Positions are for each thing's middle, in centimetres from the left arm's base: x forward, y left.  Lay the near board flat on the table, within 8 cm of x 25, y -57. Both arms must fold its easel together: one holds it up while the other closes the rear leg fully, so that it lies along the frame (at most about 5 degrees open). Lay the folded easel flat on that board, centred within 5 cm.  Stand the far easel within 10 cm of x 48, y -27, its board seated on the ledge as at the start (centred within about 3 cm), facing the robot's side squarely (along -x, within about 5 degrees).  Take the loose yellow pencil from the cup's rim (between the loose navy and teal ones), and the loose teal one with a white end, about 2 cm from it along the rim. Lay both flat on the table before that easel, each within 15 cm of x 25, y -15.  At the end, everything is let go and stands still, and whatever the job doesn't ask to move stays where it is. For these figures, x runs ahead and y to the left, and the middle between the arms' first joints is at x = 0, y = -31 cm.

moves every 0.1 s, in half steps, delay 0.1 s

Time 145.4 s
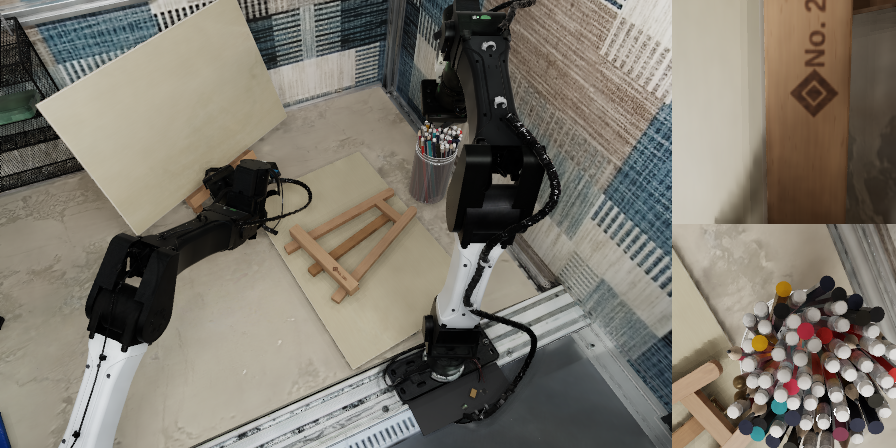C554 R548657423500595532600499502012 L433701424447535577527593476053

L503506511
L500514507
L499520502
L498516499
L499508497
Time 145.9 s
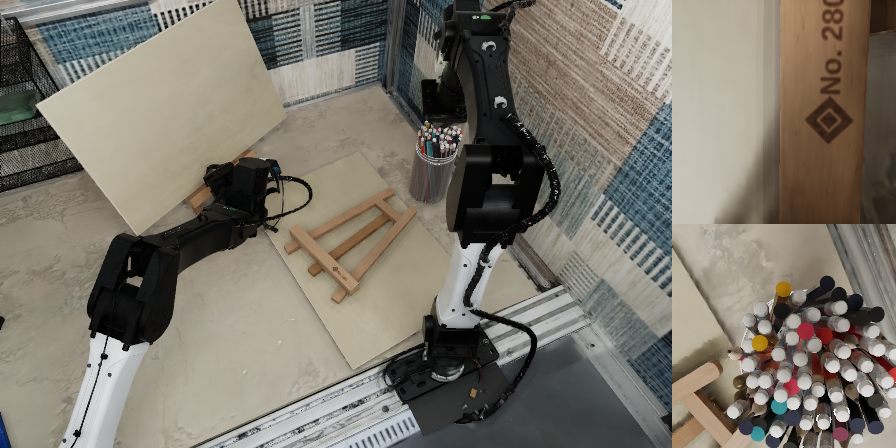C554 R548657423500595532600499502012 L433701426448534578527593477054

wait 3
L498504499
L497508501
L497508501500500500460
L498508499500500500460
L498510499498500499474
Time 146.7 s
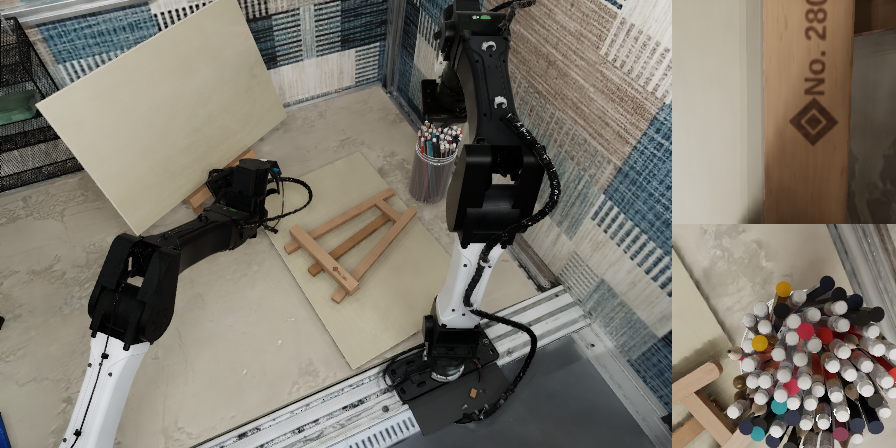C554 R548657423500595532600499502012 L433701426448534579527593477035

L497498498500498500487
L497498498500498500487
L497498498500498500487
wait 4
R498504515498492499500 L488500488500502500490
R498506529496484500500 L480500479500506500490
R495512555493468500500 L465500462500510500490
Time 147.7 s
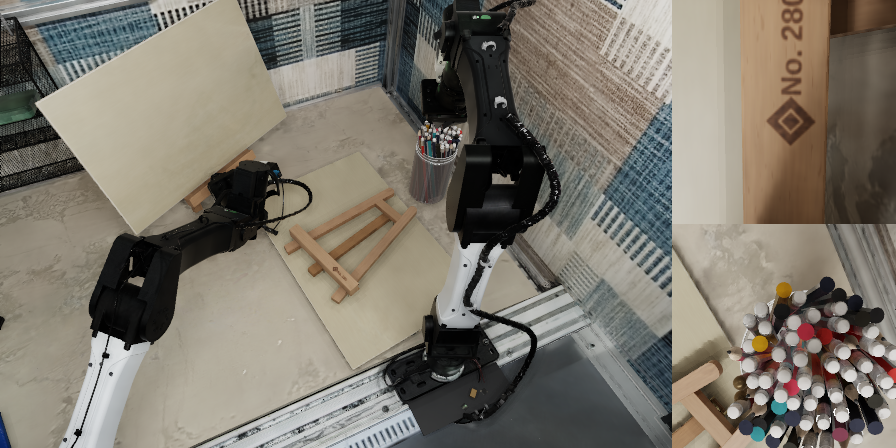C554 R548657424500594533600499503012 L433703426449534579527593477023

R492526570487456502500 L452500452497514501490
R490538566485452502500 L443500444497518501490
R489542557484452504500 L440500440497522501490
R488542539484456504500 L445502436497526501490
R487540532486460503500 L452502433497530501490
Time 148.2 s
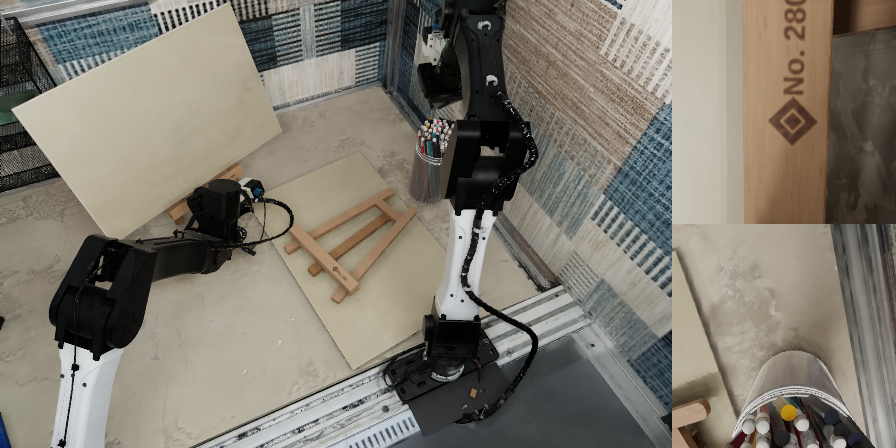C554 R548659438494595531597499523012 L426703417457535583526593474023

R488546521485466502500 L469502432497534501490
R489546514484472504500 L483504436497536501490
R491542506486480503500 L494502452497530501490
R493538503488484504500 L509504461497530501490
R495532497488488504500 L517504464496528500490
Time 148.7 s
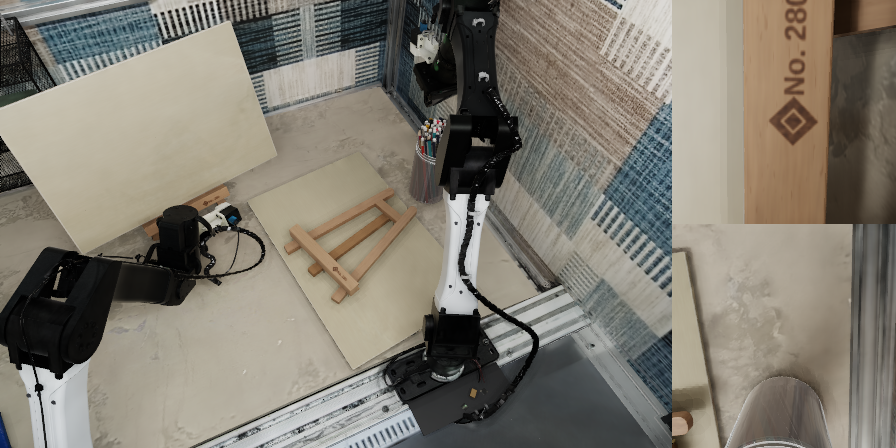C554 R546663445489596527591499541012 L418703404473536589522593469023

R496532500488490504500 L521504461496526500490
R496532502488492504500 L522504464496524500490
R496530500490494505500 L520504475496520500490
R496528495490496505500 L522504479496518500490
R497524493490496505500 L525506478496518500490
